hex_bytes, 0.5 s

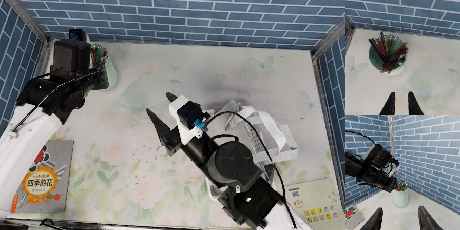R -20 424 175, -66 -1 75, 75 0 66, 49. L -221 560 343, -4 71 70, 100 -2 8, 18. Camera 796, 1 94 34, 100 -1 0

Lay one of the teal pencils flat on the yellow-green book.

7F87FC80180080080078A8007FE80F7EE7FD804D01
